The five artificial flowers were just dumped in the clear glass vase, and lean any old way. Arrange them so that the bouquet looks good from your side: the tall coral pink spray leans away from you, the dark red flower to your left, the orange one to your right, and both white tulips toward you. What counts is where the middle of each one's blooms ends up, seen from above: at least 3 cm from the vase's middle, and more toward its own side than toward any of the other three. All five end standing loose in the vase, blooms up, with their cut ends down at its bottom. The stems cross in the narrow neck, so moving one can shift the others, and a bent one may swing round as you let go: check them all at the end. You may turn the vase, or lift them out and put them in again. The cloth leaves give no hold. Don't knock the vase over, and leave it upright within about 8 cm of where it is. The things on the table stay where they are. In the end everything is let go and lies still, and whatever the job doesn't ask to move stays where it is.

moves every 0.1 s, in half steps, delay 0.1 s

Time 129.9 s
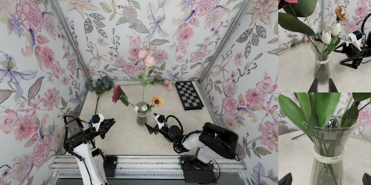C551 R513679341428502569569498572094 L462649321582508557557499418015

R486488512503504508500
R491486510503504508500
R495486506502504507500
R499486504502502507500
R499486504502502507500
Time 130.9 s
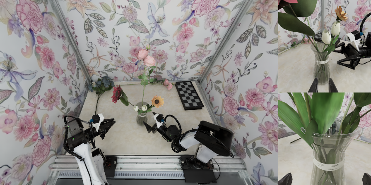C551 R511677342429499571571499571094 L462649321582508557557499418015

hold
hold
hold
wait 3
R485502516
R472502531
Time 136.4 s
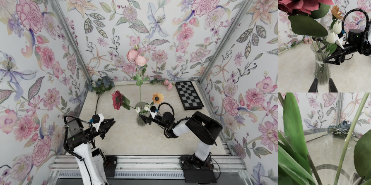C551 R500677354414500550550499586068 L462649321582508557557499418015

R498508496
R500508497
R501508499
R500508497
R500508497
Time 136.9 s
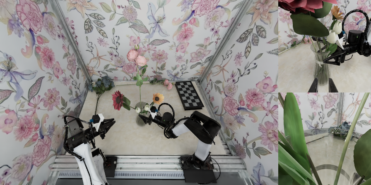C551 R499677354413498549550499587068 L462649321582508557557499418015

R500508497
R501508499
R501508499
R501508499
R501508499
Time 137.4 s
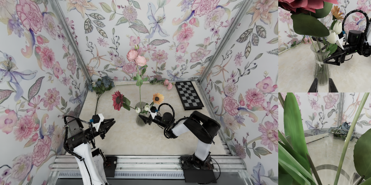C551 R499677354413497549549499587068 L462649321582508557557499418015

R501508499
R501508499
R501508499
R501508499497500497528
R501508499497500497528
R503504500499500499519
R503490503
R503484503504502504500
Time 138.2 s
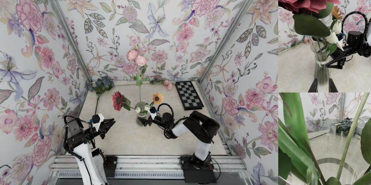C551 R499680353412501548548500588094 L462649321582508557557499418015

R501484501504502504500
R523478486504500504500
R544470473506500505500
R562470462506500505500
R568464465507500507500
R572476463501500501500
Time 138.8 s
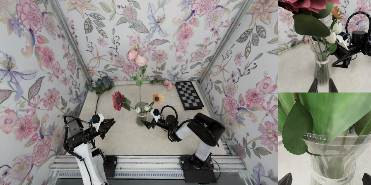C551 R508681347413503548548501587094 L462649321582508557557499418015

R572488460496500496500
R548488471
R546490471494498495500
R551494468490498491500
R562484462490500491500
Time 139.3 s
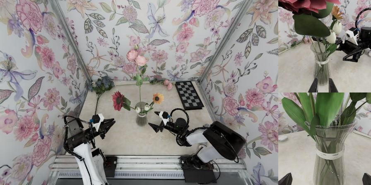C551 R518678341413505549549502587094 L462649321582508557557499418015

R561476461490500491500
R552484461485498489500
R549498461480498487500
R547502461478498485500
R547496461478496485500
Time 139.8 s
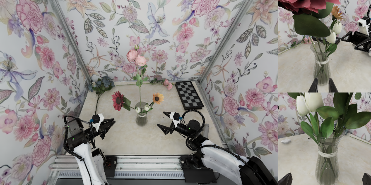C551 R531666333414504550550500586094 L462649321582508557557499418015

R546476458481494488500
R546454453484492491500
R553430457493498496500
R559412462500504497500
R540440471
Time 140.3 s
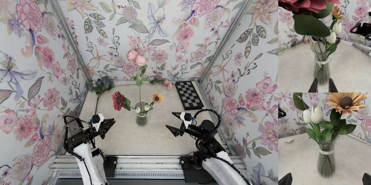C551 R542654328415505553553499585094 L462649321582508557557499418015

R515472475
R498504479491492498500
R497504486494494500500
R500496489
R500492492
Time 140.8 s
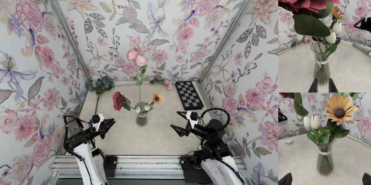C551 R545650326416507553553500584094 L462649321582508557557499418015

R501492493
R500492497
R501492499
R501492501
R501492501
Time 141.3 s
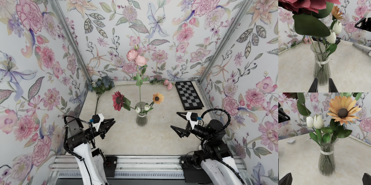C551 R545649324415507552552501585094 L462649321582508557557499418015

R501494501
R501494501
hold
hold
hold
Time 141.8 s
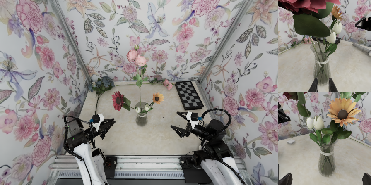C551 R545649324415506552552500585095 L462649321582508557557499418015

hold
hold
hold
hold
hold
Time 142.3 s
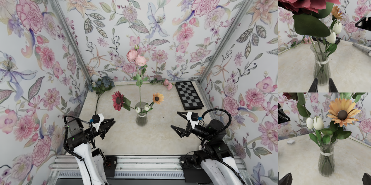C551 R545649324415506552552500585095 L462649321582508557557499418015

hold
hold
hold
hold
hold
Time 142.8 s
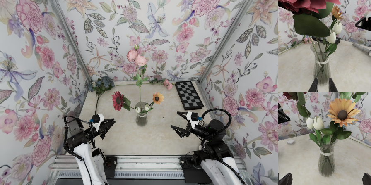C551 R545649324415506552552500585095 L462649321582508557557499418015

hold
hold
hold
hold
hold
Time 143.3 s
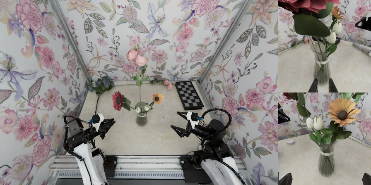C551 R545649324415506552552500585095 L462649321582508557557499418015

done
